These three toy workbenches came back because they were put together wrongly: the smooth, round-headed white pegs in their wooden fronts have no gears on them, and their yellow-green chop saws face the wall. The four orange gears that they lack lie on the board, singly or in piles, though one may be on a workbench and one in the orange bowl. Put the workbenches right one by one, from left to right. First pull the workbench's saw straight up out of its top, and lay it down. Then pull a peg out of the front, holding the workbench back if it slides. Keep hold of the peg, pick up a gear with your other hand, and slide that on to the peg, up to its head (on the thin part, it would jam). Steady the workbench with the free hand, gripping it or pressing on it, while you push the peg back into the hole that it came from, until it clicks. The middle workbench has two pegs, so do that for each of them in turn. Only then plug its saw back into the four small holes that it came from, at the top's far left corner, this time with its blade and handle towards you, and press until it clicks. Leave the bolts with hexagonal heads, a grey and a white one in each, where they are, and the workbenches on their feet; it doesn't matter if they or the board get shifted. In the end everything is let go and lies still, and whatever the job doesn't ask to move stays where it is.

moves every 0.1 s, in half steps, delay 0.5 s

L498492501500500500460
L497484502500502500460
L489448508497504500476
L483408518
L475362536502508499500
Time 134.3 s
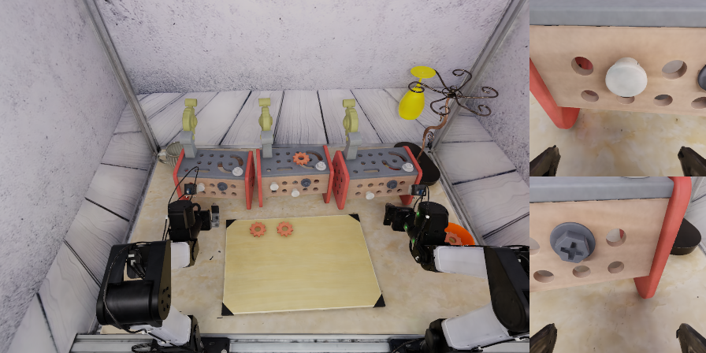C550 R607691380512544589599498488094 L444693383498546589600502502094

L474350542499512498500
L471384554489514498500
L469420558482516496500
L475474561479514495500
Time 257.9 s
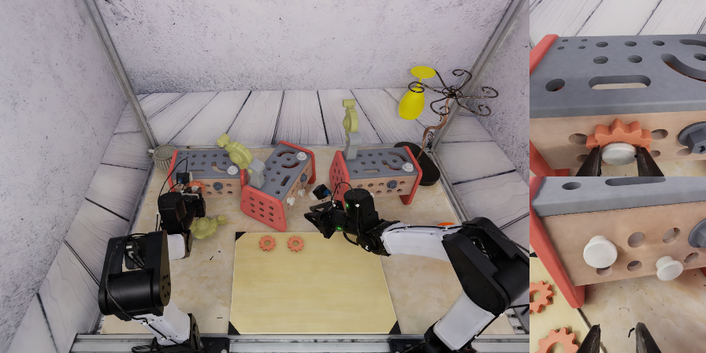C550 R528690368428545552560503580027 L442682392504530595600499495026

R474494505506494505500
R480488503506494505500
R480488500505494504500
R483494498501494502500
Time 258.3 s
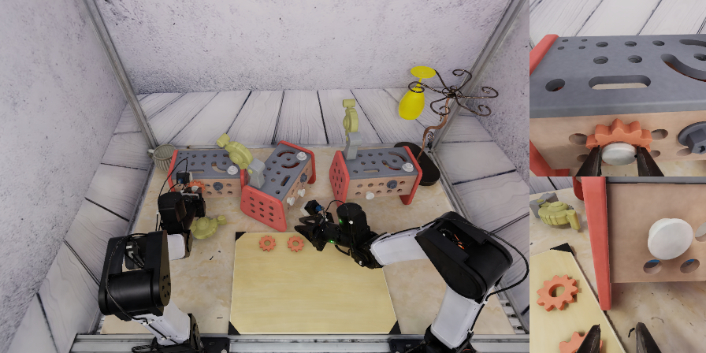C550 R522696365422540548553501585027 L442682392504530595600499495026

R485496496
R485498496
R486500495
R490504493
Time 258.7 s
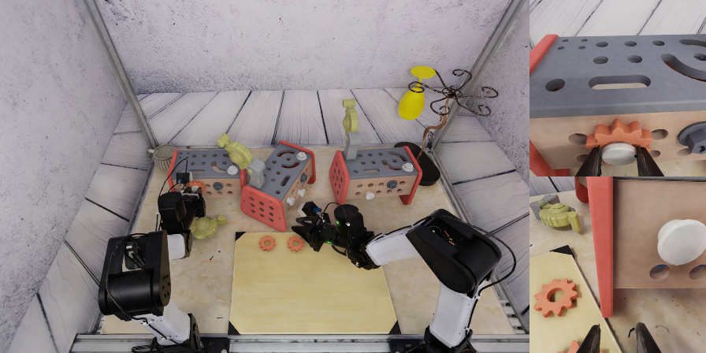C550 R520696366421538548552500585027 L442682392504530595600499495026

R494506492
R498506494
R498506497
hold
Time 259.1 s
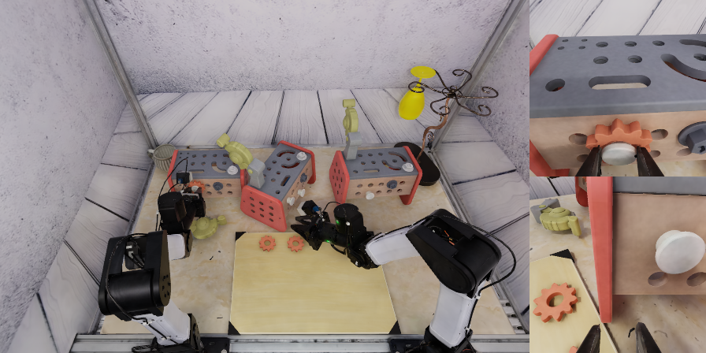C550 R520695366421536548552500585027 L442682392504530595600499495026

hold
hold
hold
hold
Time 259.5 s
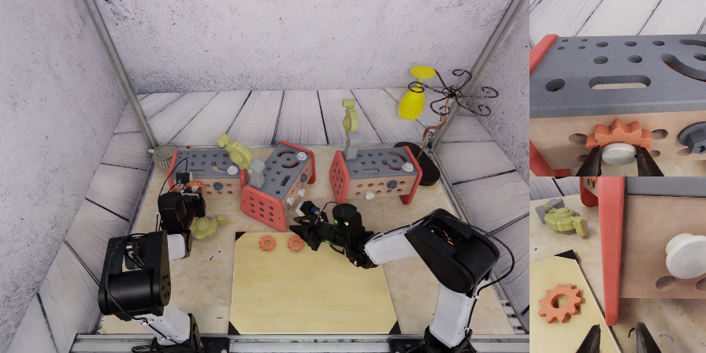C550 R519695366420537547550500586027 L442682392504530595600499495026

hold
R497500502
R491504504502500503500
R482508506
R477510509505500506500
R471506514506500508500
R470498520507502510500
R471494524506502508500
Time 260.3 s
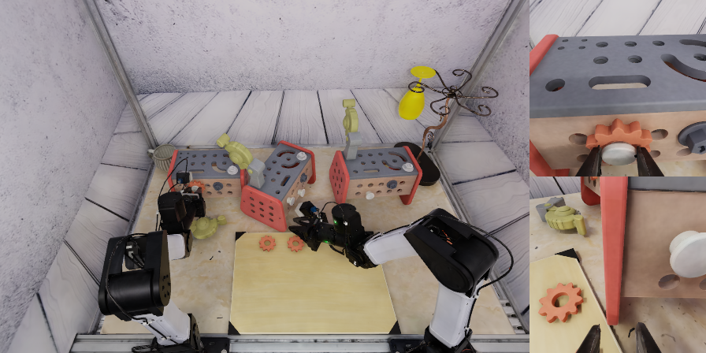C550 R518696365420537546550500587027 L442682392504530595600499495026

R474492522505504506500
R478494524505506506500
R486496518502506506500
R494498515501506504500
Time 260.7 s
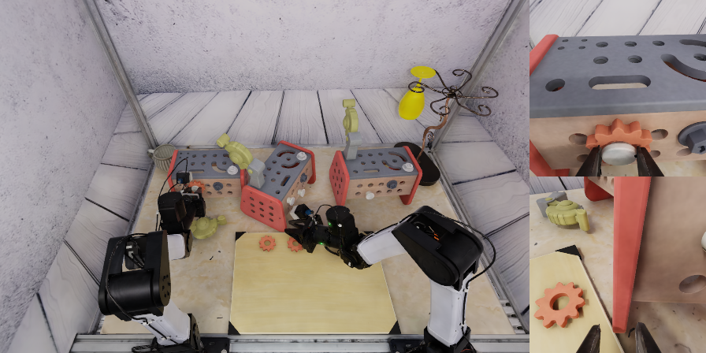C550 R514700366418538544548500588027 L442682392504530595600499495026

R500494513500508503500
R501492512501508504500
R502492509501506504500
R503494508500506503500
